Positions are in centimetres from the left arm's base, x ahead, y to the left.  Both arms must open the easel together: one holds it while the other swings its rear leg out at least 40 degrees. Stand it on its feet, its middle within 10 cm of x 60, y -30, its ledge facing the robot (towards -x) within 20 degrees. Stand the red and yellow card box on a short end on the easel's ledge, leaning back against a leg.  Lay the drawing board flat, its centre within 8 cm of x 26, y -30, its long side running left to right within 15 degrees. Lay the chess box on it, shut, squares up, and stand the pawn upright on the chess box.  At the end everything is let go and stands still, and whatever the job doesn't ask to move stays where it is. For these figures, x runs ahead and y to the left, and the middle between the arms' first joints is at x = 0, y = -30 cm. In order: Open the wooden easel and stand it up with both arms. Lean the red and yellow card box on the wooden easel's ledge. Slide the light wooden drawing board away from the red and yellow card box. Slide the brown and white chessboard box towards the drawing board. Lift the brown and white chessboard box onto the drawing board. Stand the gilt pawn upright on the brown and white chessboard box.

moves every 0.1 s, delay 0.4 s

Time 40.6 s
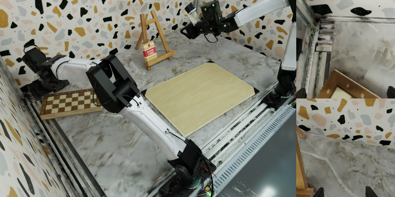C544 R545617501445541573572479566050 L395641412454575547571501570094

R500500500500500500516 L489524510
L489528511
L490526510
L490523510
L499516503499500499500
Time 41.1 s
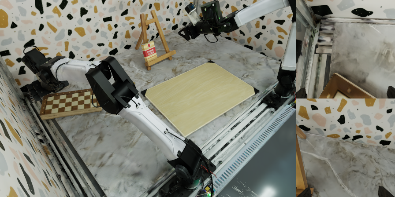C544 R545617501445541573572479566080 L393645413453575547571501570094

L508512497
L517512490495500495500
L523516485491500492500
L526519482489500489500
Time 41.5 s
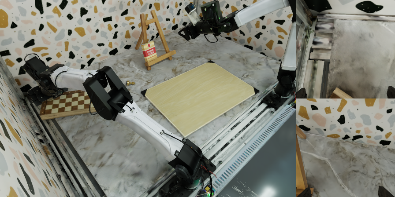C544 R545617501445541573572479566080 L389653415453575547571500570094

L531523478486499486500
L536524475484499484500
L539526473483499483500
L547522467480498480500
